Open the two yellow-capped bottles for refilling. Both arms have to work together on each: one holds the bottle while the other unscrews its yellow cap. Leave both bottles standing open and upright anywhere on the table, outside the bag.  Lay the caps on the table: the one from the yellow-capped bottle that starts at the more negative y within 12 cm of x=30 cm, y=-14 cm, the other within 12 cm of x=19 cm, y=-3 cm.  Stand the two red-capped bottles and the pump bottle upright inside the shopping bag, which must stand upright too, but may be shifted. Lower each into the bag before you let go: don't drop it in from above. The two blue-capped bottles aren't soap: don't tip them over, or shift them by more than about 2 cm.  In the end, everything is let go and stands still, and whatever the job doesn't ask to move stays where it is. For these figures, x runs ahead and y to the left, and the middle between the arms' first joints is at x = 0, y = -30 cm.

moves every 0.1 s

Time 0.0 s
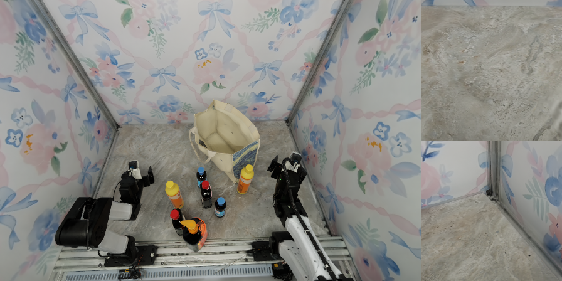C554 R583679353541518589591500458092 L410711361485531594599505514092

L508483487497505499474
L516467475493509498474
L523451463491513498486
L527456458485516498500
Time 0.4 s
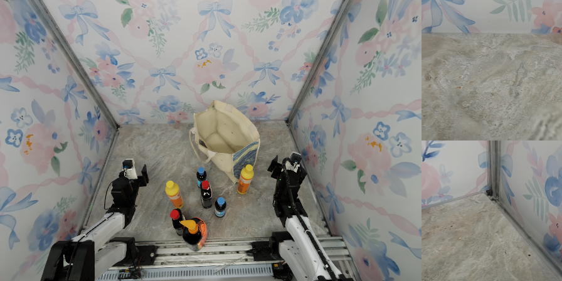C554 R583679353541518589591500458092 L413693355491525596600504509067

L531473455477518499500
L531484452471519500500
L531486448471519501500
L531481446472519502500
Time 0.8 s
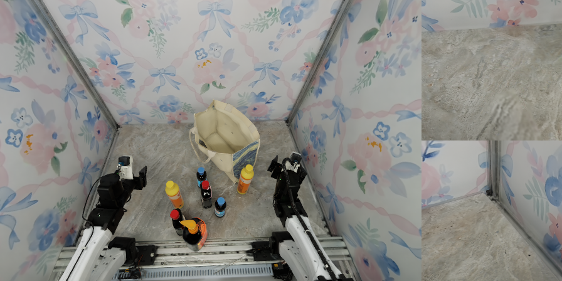C554 R583679353541518589591500458092 L422677344507539592600502491067

L531476445475519503500
L530471444477518504500
L531471442479518505500
L532474441479518506500
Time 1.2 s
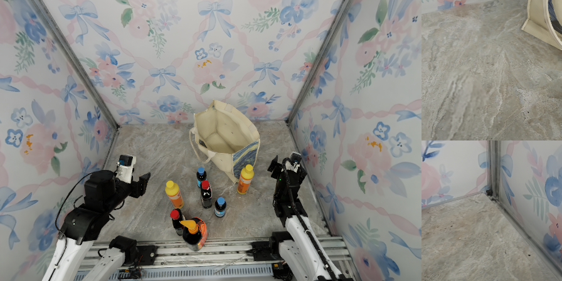C554 R583679353541518589591500458092 L434661329526552581595501469067

L528488446480514506500
L522499453483510507500
L515506460486505507500
L506505473490501506500
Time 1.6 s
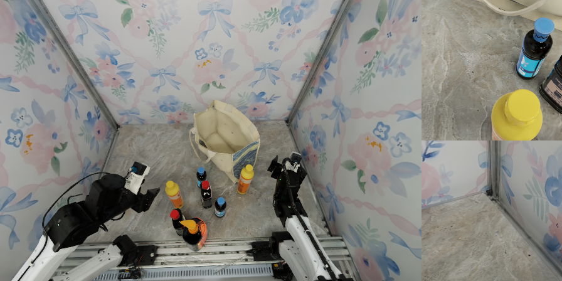C554 R583679353541518589591500458092 L446658315538564567587499451067

L502504482494498504500
L500506488497497503500
L503506487498499502500
L503505490499499502500
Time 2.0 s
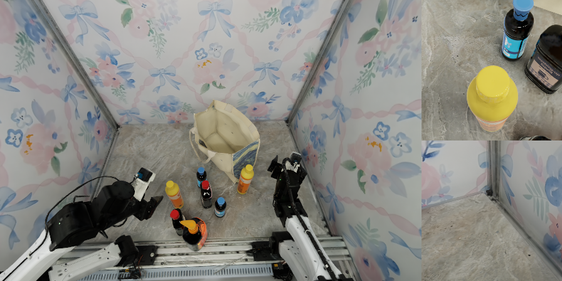C554 R583679353541518589591500458092 L450660309539569561585499447067

L502506494499498502500
L501507496499498502500
L501507497499499502500
L501507496
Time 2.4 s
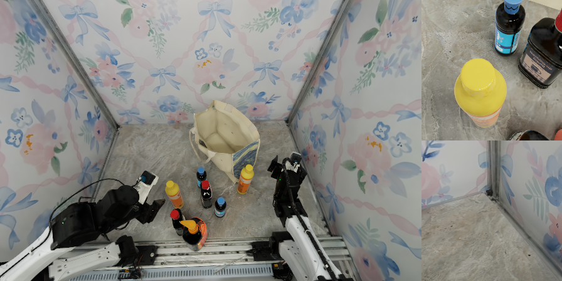C554 R583679353541518589591500458092 L452662307539570560584499446067

L501506495499500502500
L502506495
L499505498
L498504500
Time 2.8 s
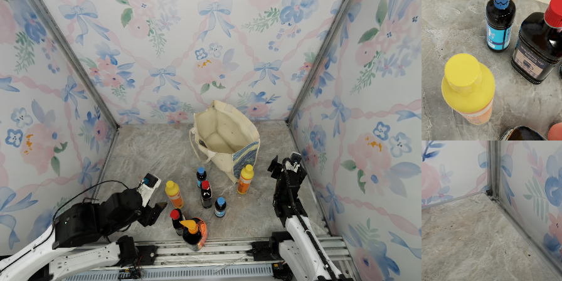C554 R583679353541518589591500458092 L454663305540571558583499444067

L496503502
L496502501
L496502501
L496502501
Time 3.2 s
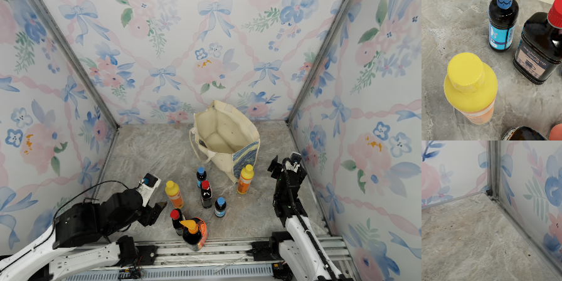C554 R583679353541518589591500458092 L453663305539571558584499445067

L497502501
L498501501
hold
hold
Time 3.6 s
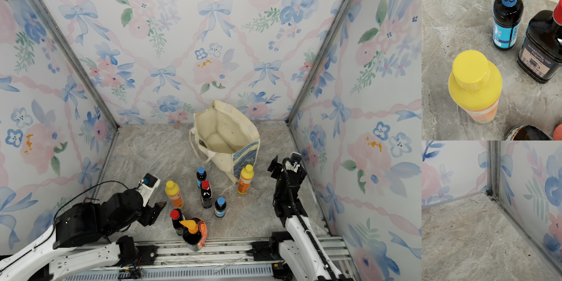C554 R583679353541518589591500458092 L452663305538571559584500446067

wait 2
L503508512504501497500
L506516525509501493500
L507513524509501493500
L517505525511505490500
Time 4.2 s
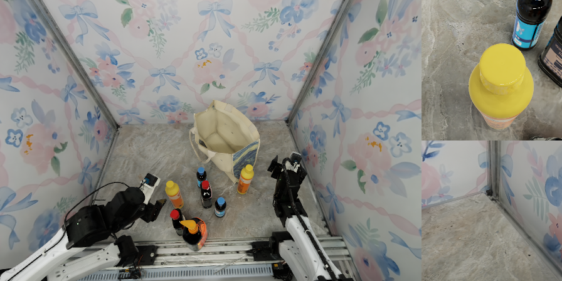C554 R583679353541518589591500458092 L450672311535570563586502450067

L525498526512507489500
L522501525511506490500
L521498522509506491500
L522493519508506492500
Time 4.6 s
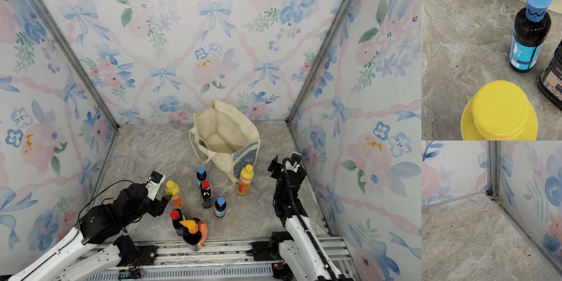C554 R583679353541518589591500458092 L454676318539564566586501449067

L520494517507505493500
L518497515506505495500
L513495510505504495500
L511493509504503495500
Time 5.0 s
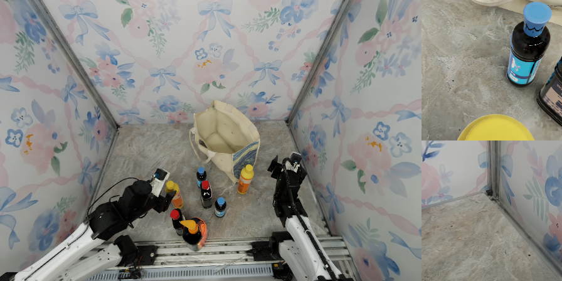C554 R583679353541518589591500458092 L457678322541562567585501447067

L511493508504503495500
L510496508503503496500
L510498508503503497500
L510497508503503497500
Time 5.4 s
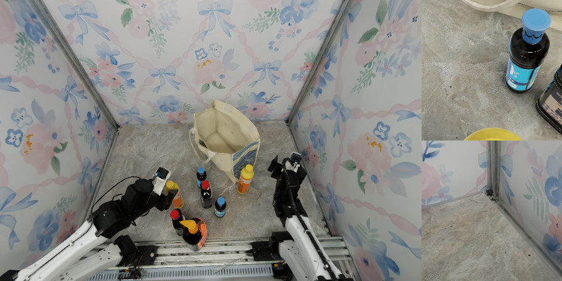C554 R583679353541518589591500458092 L458679323541561567585501447067

L509495507503503497500
L507494506503503497500
L506493504503503497500
L505493502503503497500
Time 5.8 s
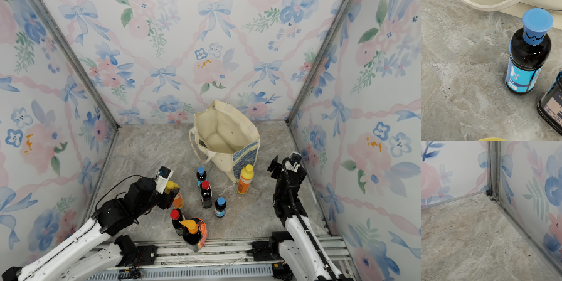C554 R583679353541518589591500458092 L459680325541562567585501447067

L505492502503502497500
L505493502503502497500
L504493501502502497500
L503495501502502498500
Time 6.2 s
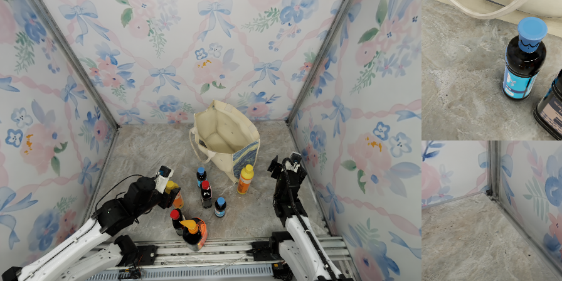C554 R583679353541518589591500458092 L460679325543560567584501446067

L501497500
hold
hold
hold
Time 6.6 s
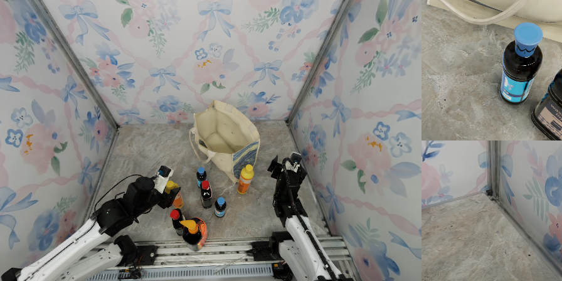C554 R583679353541518589591500458092 L461678325545559568583500445067

hold
R500500500500500500493 L499501500499499500460
R500500500500500500493 L499501500499499500460
R500500500500500500495 L499501500499499500460
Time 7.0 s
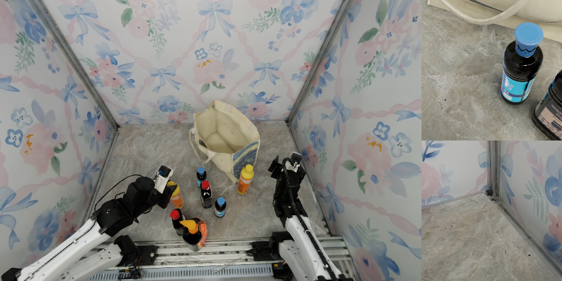C554 R583679353541518589591500458086 L461678325545559568583500445031

L500501500499500500469
L500501500499500500470
L500501500499500500470
hold
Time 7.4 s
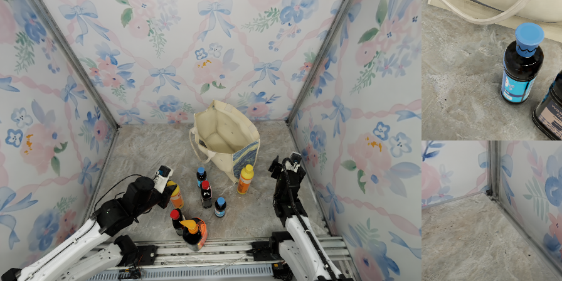C554 R583679353541518589591500458085 L461678325545559568583500445031

R486490499500493500500 L504486503504500496490
R473480498500485500500 L507470507509499491490
R461469498501479500500 L506455508509499492490
R453462499501475499500 L506439507509500492490
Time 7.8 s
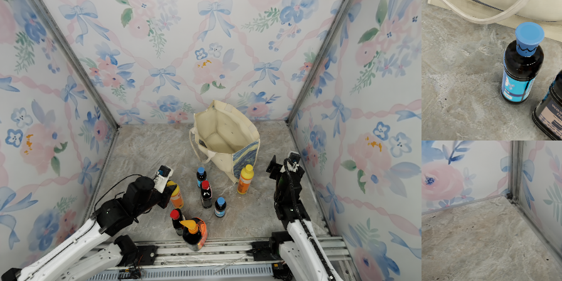C554 R576673352529517594595502470085 L461678325544560567583500445031

R454470500499476499500 L503426511509501492490
R468486500497484498500 L504428512511501490490
R472491500497486498500 L501426516513502489490
R471489499498485498500 L500429515513504491490
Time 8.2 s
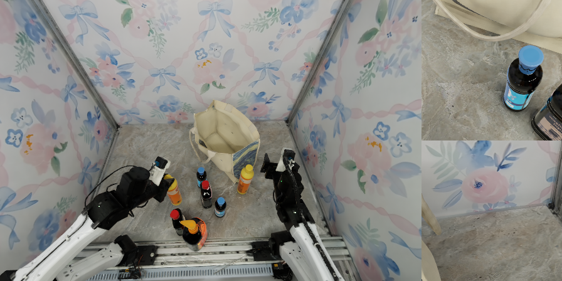C554 R565667351512517598599502487085 L459667328544560567584499446031

R464482500500483498500 L495428521512507493490
R460479501502482499500 L493425526514510494490
R459481501502482499500 L492425529515513495490
R460485502501483498500 L494430528515516496490
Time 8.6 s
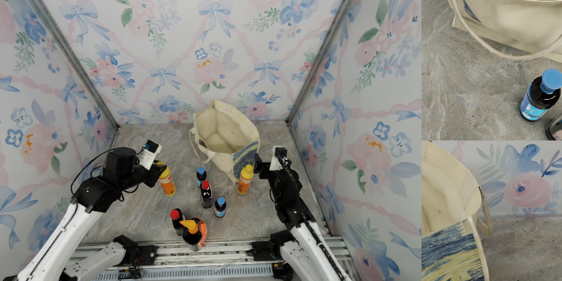C554 R554663351495516599600501505085 L452656337544561565583498445031

R459485502501483498500 L496434526515519496490
R458484502502482498500 L496437525514521496490
R471486502502487499500 L502446514515518496490
R471486502503488499500 L503446514514518497490
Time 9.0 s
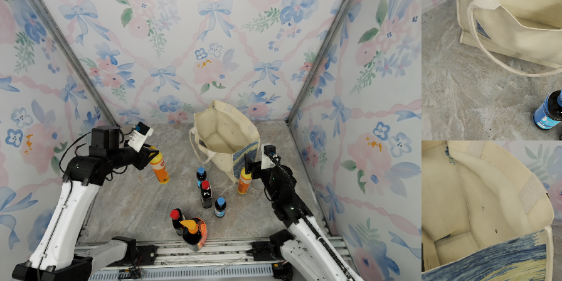C554 R543662351479518596598500521085 L446648346550561561578498438031

R467483502504486500500 L501445515513519498490
R459480502505484500500 L496440522512520497490
R470479502506488501500 L498449517514516497490
R467478502506487501500 L498455512510514498490
